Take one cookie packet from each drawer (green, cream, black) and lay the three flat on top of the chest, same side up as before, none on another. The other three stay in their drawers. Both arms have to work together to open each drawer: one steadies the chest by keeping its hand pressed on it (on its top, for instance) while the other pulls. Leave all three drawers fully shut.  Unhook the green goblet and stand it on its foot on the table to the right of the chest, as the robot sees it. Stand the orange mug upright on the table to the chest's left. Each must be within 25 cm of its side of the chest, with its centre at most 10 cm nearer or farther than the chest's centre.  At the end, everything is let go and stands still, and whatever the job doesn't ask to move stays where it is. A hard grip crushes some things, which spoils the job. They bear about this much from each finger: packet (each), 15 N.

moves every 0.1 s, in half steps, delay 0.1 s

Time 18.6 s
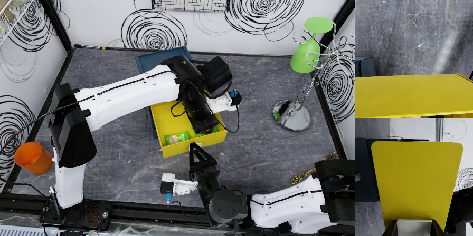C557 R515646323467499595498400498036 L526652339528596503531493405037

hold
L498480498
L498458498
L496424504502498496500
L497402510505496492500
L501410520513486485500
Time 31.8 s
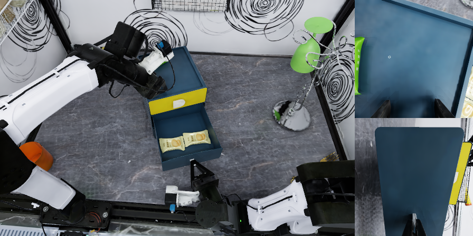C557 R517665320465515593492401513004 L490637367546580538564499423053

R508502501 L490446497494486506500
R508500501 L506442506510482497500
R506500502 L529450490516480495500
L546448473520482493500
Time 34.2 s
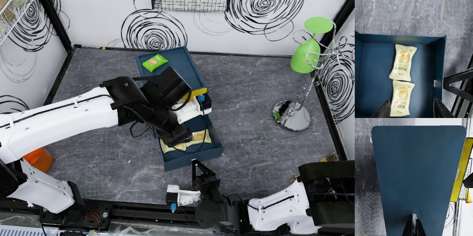C557 R518665320467515593492401513004 L510645331546587516535499406053

L514512525506506496500
L518504525506506496500
L518500525506504494500
L518500525506504494500
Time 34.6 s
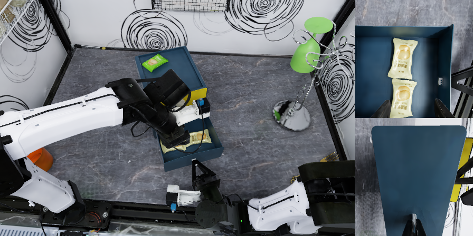C557 R518665320467515593492401513004 L509650332543589513532498405053

L516498525508502493500
L516500525506502494500
L516498523506502494500
L518494523507500491500
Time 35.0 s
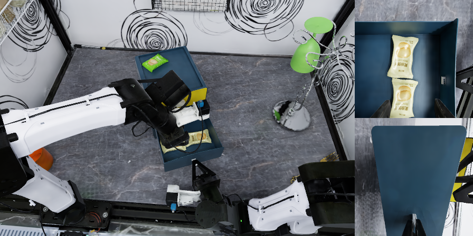C557 R518665320467515593492401513004 L508653333541590511531498405053

L518490523507500491500
L520486523507500489500
L520482523509500489500
L522482522509500489500
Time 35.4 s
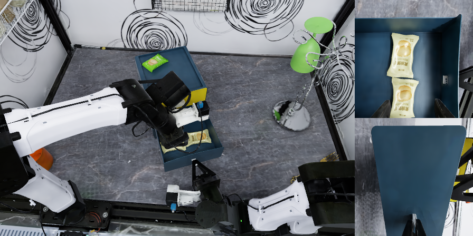C557 R518665320467515593492401513004 L508654333541591511530498405053

L522482522507500489500
L518484521507500491500
L513486515506500494500
L511486509504500494500
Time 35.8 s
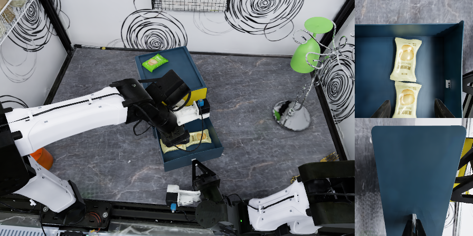C557 R518665320467515593492401513004 L509653335543589513530499405053

L508488505
L506490504
L504492502
L502496500
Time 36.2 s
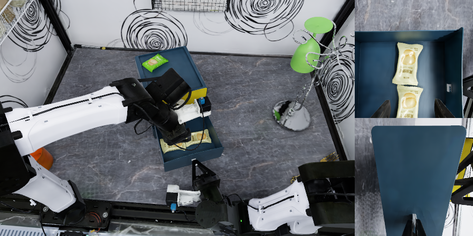C557 R518665320467515593492401513004 L510652335545588514530500405053

hold
hold
hold
L523512510502508498500
L550522522506516494500
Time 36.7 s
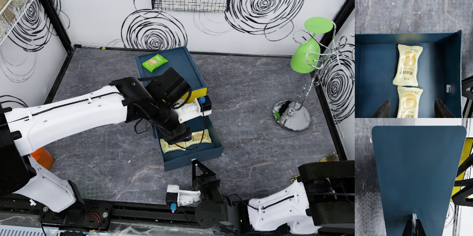C557 R518665320467515593492401513004 L511652336545588514530500404053

L566528531507520489500
L566534531507528489500
L564532527507534491500
L544538523506520494500
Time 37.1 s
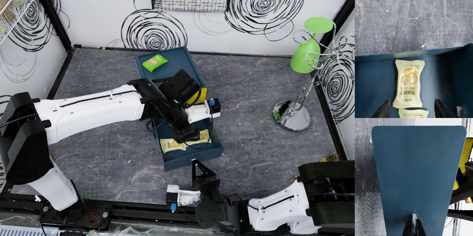C557 R518665320467515593492401513004 L519658339548587510521500402053

L523550518504504498500
L504554506500498502500
L494560498498498504500
L488558495497498508500
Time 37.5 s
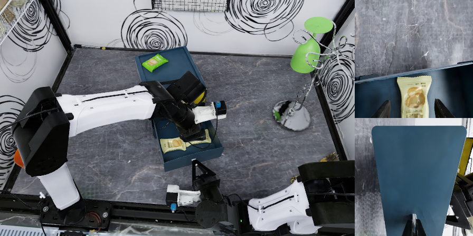C557 R518665320467515593492401513004 L523664342550586509516501401053

L483554491495498510500
L487538493497498508500
L488528495498498506500
L488524495498498506495
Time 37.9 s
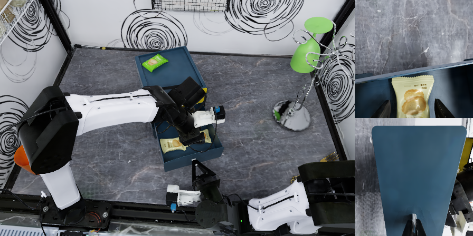C557 R518665320467515593492401513004 L523668342548587508515500401053

L488522495498498506495
L488522495498498506495
L488522495498498506495
L490518495498498506495
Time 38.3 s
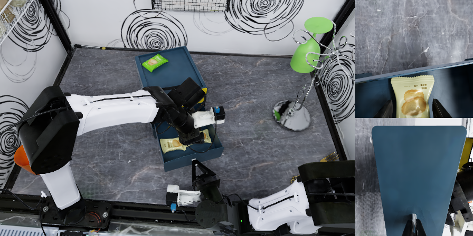C557 R518665320467515593492401513004 L522669342548587507516500401047

L492512499498498504495
L496506498500498502495
L498504498500498500495
L498502498500500500495
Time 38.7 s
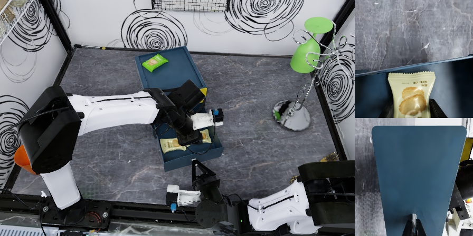C557 R518665320467515593492401513004 L521671341546588507516500401040

hold
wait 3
L502474500
L502452500
L492418495496496504500
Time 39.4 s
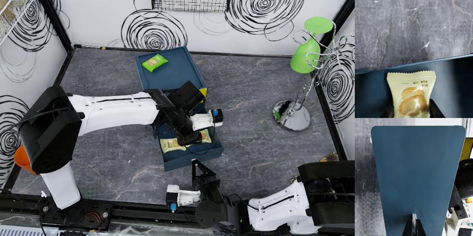C557 R518665320467515593492401513004 L521672341546589507516499401038

L485388489495490508500
L473370490497474508500
L459366491499460508500
L457362487500450504500
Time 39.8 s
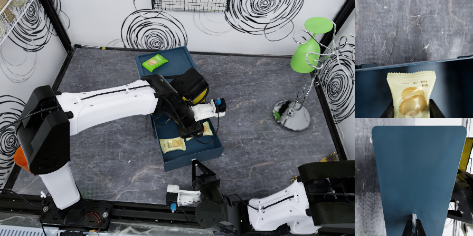C557 R518665320467515593492401513004 L520656342542590510526498403038

L459358491502444502500
L483348493507456489500
L506340496512470479500
L506380494511482481500
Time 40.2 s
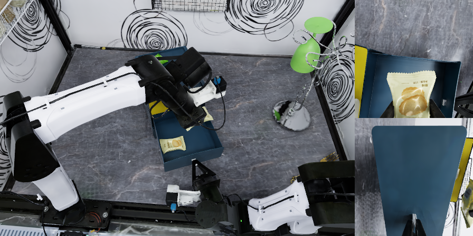C557 R518665320467515593492401513004 L519639341541589519543499410038

L498420494507490487500
L488460495504494496500
L488474495
L492472497504498496500
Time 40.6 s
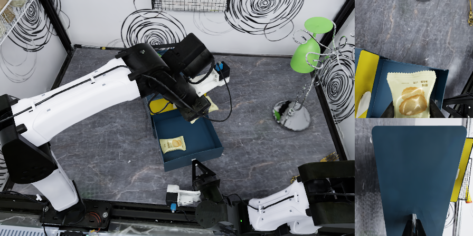C557 R518665320467515593492401513004 L520630341544586524548499412038

L496470498506498494500
L496468498506498494500
L496470498506498494500
L496470498506500494500
L498472498504500494500
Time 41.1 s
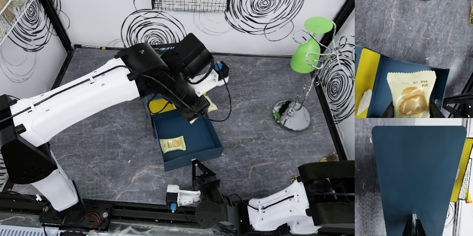C557 R518665320467515593492401513004 L519629341544586524549500413038

L500480500
L502492500
L500504500
L500508500
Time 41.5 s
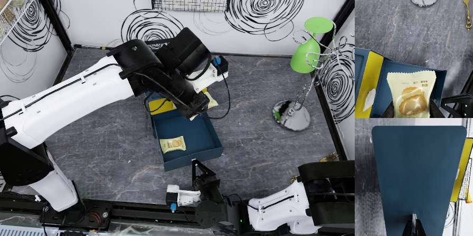C557 R518665320467515593492401513004 L519625340547584526549500413038

L500506500
L500506500
L500506500
L500506500
L500506500
L500506500
L500506500
L500506500
L500506500
L500506500
L500506500
L500506500
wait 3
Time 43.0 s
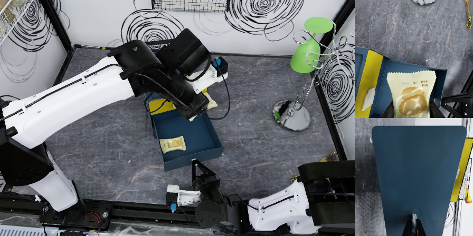C557 R518665320467515593492401513004 L519626340546585526549500413038

hold
R482492507500492502497 L500494530504502496500
R467486516500486506497 L496488560507504491500
R459482519500482506497 L497484568507506489500
R460484533502484506497 L494486581507502489500
R461484543502486506497 L496486581507502489500
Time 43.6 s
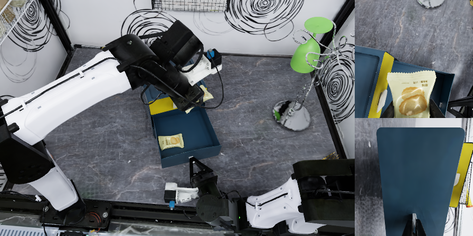C557 R516665323464515592492401513004 L516625348547584528550500414038

R459484547502488506497 L496484579507500489500
R458482549502488506497 L490482583507498489500
R460482551502490506497 L488482585507496489500
R462486549502490504497 L490482579507498489500
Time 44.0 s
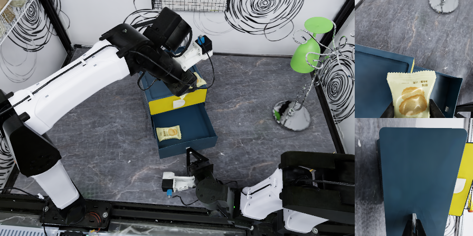C557 R514666331464515592490401513004 L512626360548582531554500416038

R462490551500490502497 L484488581503496492500
R462494555500490502497 L480492582502496494500
R464496551500490502497 L481494574502496496500
R464500553500490500497 L473506566498494502500
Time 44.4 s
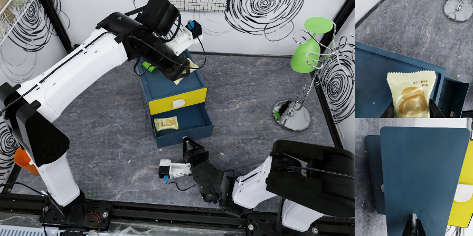C557 R512666341465516592490401513004 L508625373548580535559500420038

R466502555498490498497 L466516561495492508500
R468502551498492498497 L468518553493492509500
R469504548498492498497 L477536542489494515500
R471508548496494496497 L488550529486496521500
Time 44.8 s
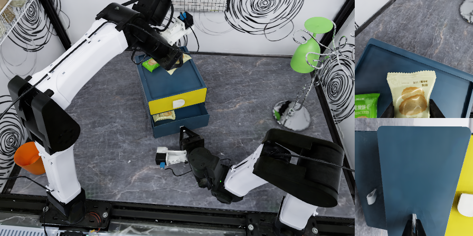C557 R509666350466516593491401513004 L503627383543582537564500424038

R473506548496494498497 L510542529495498510500
R475504546498494500497 L523530534504500498500
R479506536498494500497 L516524521506500496500
R482504529 L513520517506502496500
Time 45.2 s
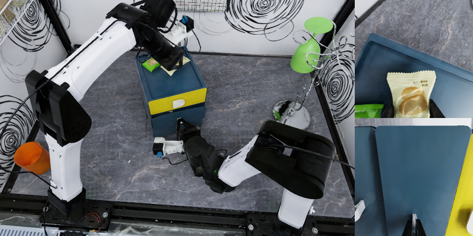C557 R507666358467516593492401514004 L503633388539585534566500425038

R488498525500498500497 L504524504502502498500
R491498521500500500497 L498522494498502500500
R493502515 L495514492
R495502512 L495514492
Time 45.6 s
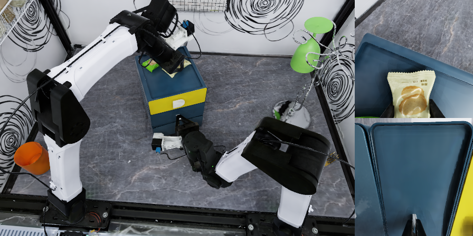C557 R506665361467516593493401514004 L504637388540585535566501425038

R495500510 L495514490494502502500
R495500510 L495514490494502502500
R495500510500500500526 L495514490494502502517
R495500508500500500526 L495514490494502502517
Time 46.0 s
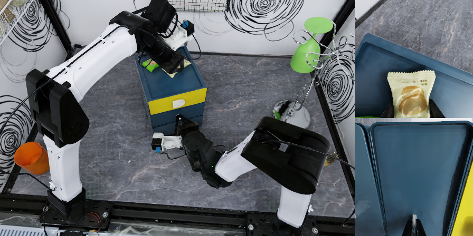C557 R506665361468516593493401514010 L504637389540584536566501425044

R496500506500500500519 L497514490494502504510
R496492506 L497514488492502505500
R496492506 L495512488492502505500
R496492506 L495512488494502504500
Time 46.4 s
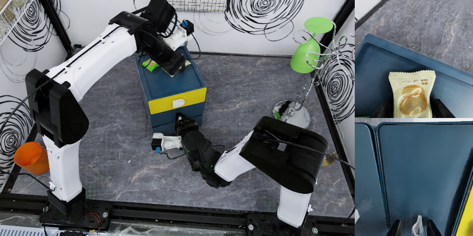C557 R506667361468517593492401515029 L504637389540584536566501425053

R509490487502504504500 L499480488498502498500
R522486468502508504500 L503450486499502490500
R533484451500510506500 L505420484503504486500
R535482455500510506500 L507422491505502484500
R524492448496504504500 L507406508520500478500
R518512445490498501500 L503400516532500476500
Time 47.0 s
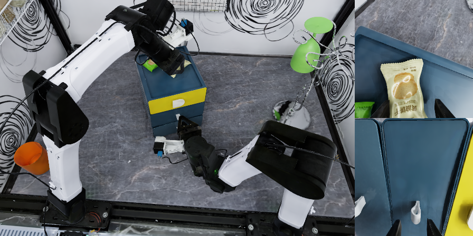C557 R509664357470516594493401514029 L503634385542586530564496423053

R512548447478494496500 L483410493531498480500
R507570459469494494500 L468416472529498484500
R504580472466494495500 L459426465525498488500
R502590476461496493500 L457434465525498488500
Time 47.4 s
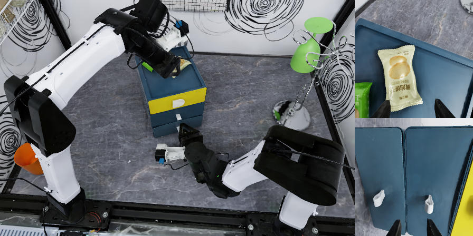C557 R510670352468524592490403522029 L499631378543585532564496423053

R503596480459496493500 L455444467525496488500
R503580484467498492500 L467452482523496488500
R505570488471500494500 L484466503525496486500
R505560492477502494500 L500484522527496484500
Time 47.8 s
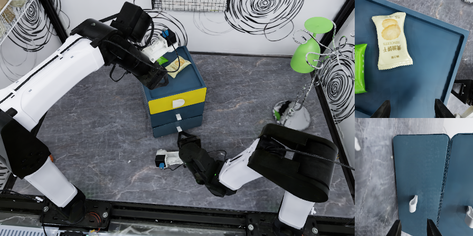C557 R509681350467540586486408537029 L491630368543585532564497423053

R502536498488500495500 L504504526523496486500
R500516502498498494500 L506502530521496488500
R497506508500496494500 L511482535525496486500
R500500500500500500500 L500500500500500500500
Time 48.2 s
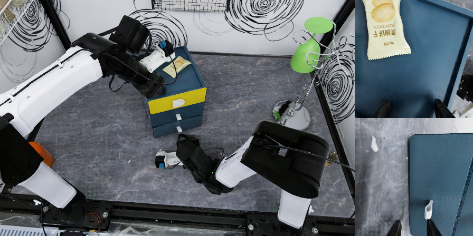C557 R509686350468545584484411542029 L490637366542585532564497423053

R500500500 L500500500500500500500
R504504494
R506504494 L500498504
R504504494 L500498506
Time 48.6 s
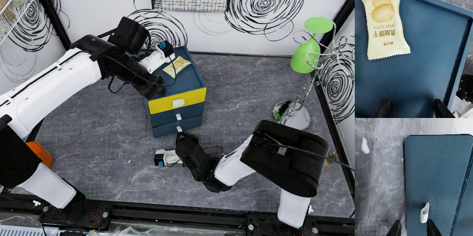C557 R508685352468544584484410541029 L490637366543584533563498422053

R500508502498498496500 L500500506
R495512510496494494500 L500504506
R495512516498496494500 L500506504
R499514514498498494500 L502506504
R501514508498498494500 L502508504
R500510504 L500510504
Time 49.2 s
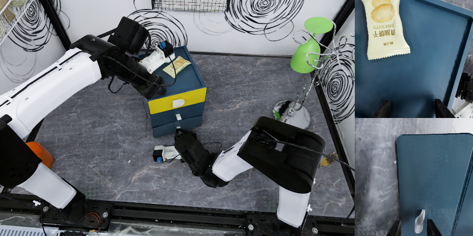C557 R507685355468544584484410541029 L490637366543584533563498422053

R502506506498500496500 L500512504
R504506506498502498500 L500514502
R507506508498504498500 L500516502
R506510502 L498516502
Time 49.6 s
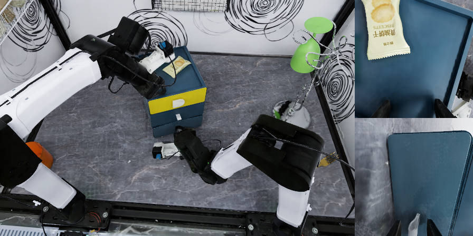C557 R506684358468543584485410541029 L490637366543584533563498422053

R506512498 L498516502
R506512494 L500516502
R508512493 L500516502
R508510493 L500516502
R508510493 L498516502
R506510494 L500516502
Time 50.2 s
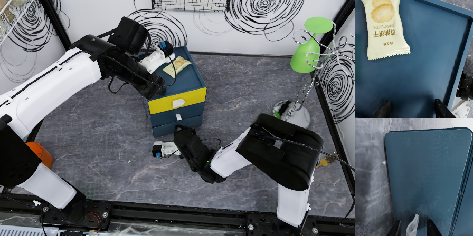C557 R506684359469544584485410541029 L490637366543584533563498422053

R506508494 L500516502
R506508494 L500516502
R506506496 L500516502
R506506498 L500516502
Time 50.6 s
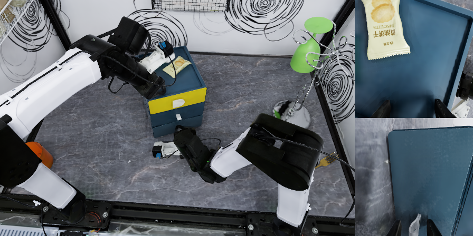C557 R507685358469544584484410542029 L490637366543584533563498422053

R506506498 L500516502
R504504498 L498516502
L498516502
L500516502
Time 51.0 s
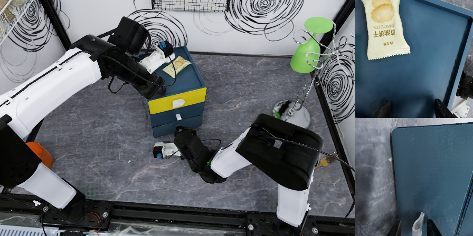C557 R507686358470545584484411542029 L490637366543584533563498422053

L500516502
L500516502
R498496504502500502500 L500516502
R497492508504502502500 L500516502
R496494506 L500516502
R494490506 L498516502
R492488507504500504471 L498516502
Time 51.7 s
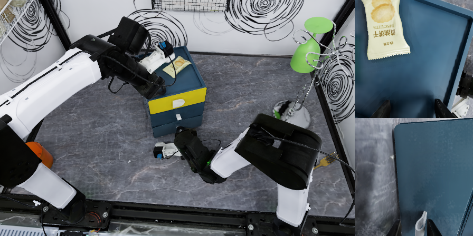C557 R508686358471545584484411542029 L490637366543584533563498422053

R490486507504498506471 L498516502
R490488505502498504489 L500516502
R494504496 L500516502
R494504496 L500516502
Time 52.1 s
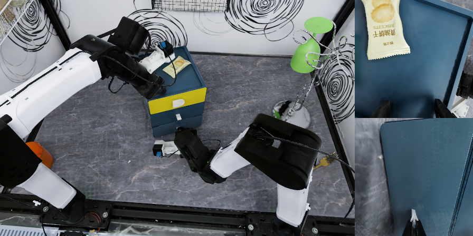C557 R508684359472542586487409540004 L490637366543584533563498422053

R494504496 L500516502
R505500490500502502497 L500516502
R513494481500508506497 L500516502
R527498458500512504497 L500516502
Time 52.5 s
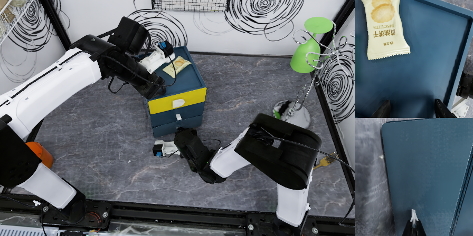C557 R508685359472542586487409540004 L490637366543584533563498422053

R537502433500512502497 L500516502
R546504418500512498497 L498516502
R550506416500512498497 L498516502
R547508428500512496497 L500516502
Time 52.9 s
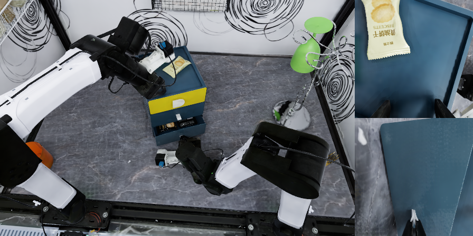C557 R511685349473543586488409541004 L490637366543584533563498422053

R549506430500512496497 L500516502
R553508426500514496497 L500516502
R553508430502512494497 L498516502
R553508426502510494497 L500516502
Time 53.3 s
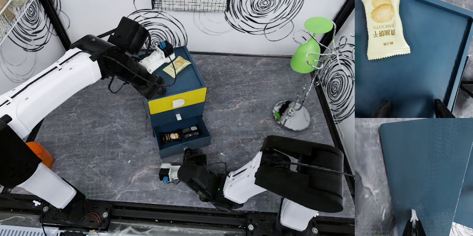C557 R515685337474543586488410541004 L490637366543584533563498422053

R553506424504510494497 L500516502
R548504440504508494497 L500516502
R526498444502500498497 L498516502
R504494446500490502497 L500516502
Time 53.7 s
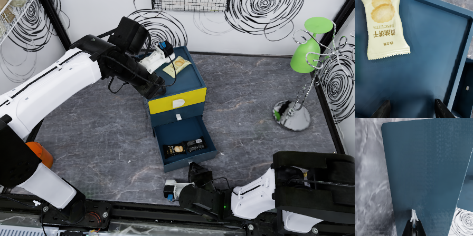C557 R519685324474543587486410541004 L490637366543584533563498422053

R501494460500492502497 L500516502
R502496476500494504497 L500516502
R506496494 L492488499494494504500
R506494496 L484460495490490507500
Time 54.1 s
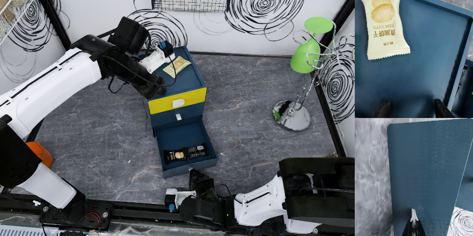C557 R518685320471543585484410540004 L490637366543584532563498422053

R504494496 L480442495491486509500
R504494496 L501430510510480495500
R504496496 L520426523529476484500
R504496498 L538440499531478484500
